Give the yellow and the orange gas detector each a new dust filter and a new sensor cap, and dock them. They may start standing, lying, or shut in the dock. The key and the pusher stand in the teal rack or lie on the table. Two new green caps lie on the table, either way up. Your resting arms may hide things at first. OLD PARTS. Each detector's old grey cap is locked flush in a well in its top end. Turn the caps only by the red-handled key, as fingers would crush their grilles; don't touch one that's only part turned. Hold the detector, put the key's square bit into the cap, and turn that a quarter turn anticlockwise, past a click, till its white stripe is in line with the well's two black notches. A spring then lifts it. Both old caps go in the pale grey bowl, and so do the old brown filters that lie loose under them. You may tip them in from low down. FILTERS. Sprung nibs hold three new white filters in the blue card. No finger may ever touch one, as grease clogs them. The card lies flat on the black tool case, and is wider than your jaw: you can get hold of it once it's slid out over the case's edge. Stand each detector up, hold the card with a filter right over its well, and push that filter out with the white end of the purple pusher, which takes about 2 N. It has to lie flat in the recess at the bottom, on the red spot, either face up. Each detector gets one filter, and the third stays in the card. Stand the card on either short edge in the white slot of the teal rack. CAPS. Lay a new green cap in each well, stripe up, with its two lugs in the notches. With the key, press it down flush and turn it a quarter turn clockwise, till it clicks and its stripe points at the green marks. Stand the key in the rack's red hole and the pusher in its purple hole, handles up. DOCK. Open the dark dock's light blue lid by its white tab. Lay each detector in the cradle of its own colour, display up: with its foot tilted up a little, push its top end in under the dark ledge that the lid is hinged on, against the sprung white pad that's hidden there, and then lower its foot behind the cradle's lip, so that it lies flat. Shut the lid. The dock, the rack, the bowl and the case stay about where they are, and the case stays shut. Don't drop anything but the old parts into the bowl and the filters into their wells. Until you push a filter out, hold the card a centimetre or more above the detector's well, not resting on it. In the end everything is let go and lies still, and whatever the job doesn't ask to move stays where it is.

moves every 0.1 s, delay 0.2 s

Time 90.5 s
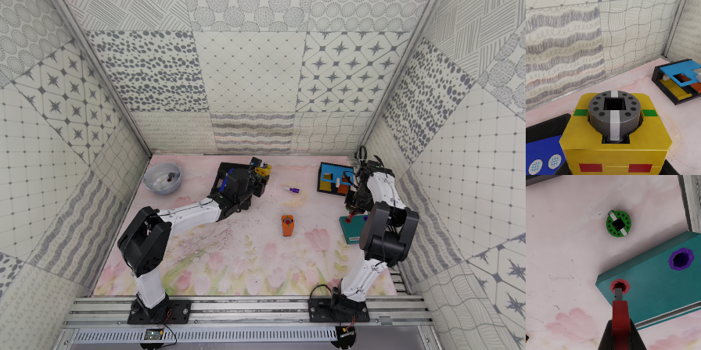C551 R589704364501600501591500458011 L495675394547533582586503450052

R500501498 L462502539501476497490
L461503538501476497490
L461503537501476497490
L460503535502477497490
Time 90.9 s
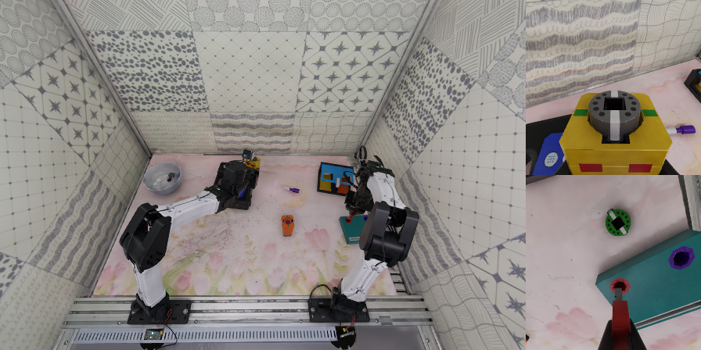C551 R589704364500600500591500458011 L484676402530538588594503466052

L459503534502476497490
L457504532503476497490
L457504531503476498490
L455505529503476498490
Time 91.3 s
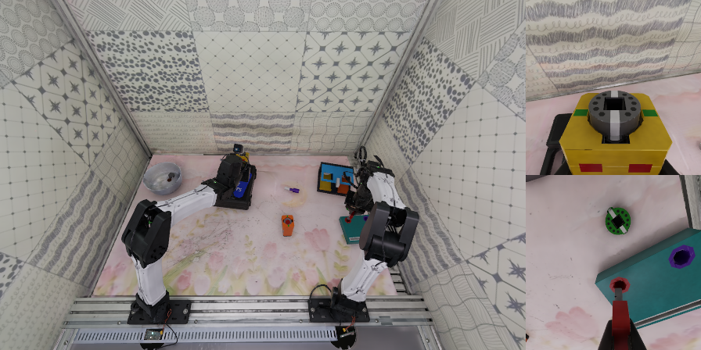C551 R589704364500600500591500458011 L472677410513541590599504484052

L455505528504476498490
L454505526504476498490
L453506524505476499490
L453505522505477499490
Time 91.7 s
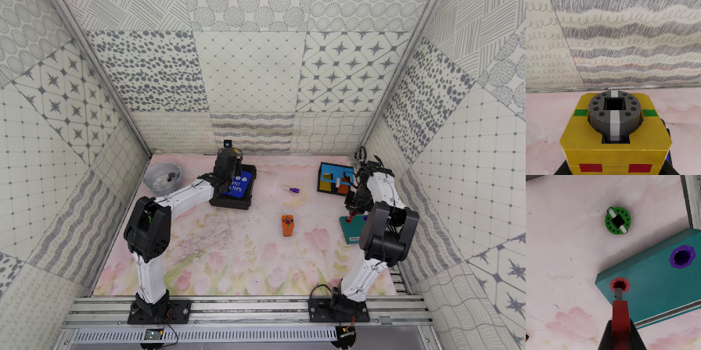C551 R589704364500600500591500458011 L460678416496544590600505502052

L452505521505477499490
L451505520506476499490
L451505518506476499490
L451507516506476500490
